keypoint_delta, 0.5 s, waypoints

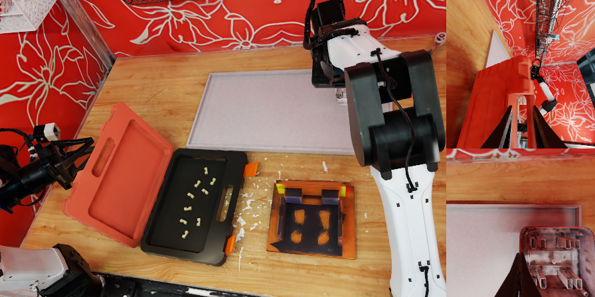R 110 641 622, 8 89 46, 98 3 -22, 2. L -423 510 434, 83 13 55, 19 -98 -5, 32. Camera 705, -21 79 58, 97 26 0

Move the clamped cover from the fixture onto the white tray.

R508501518511499502502498503 L500500500501496500499504500
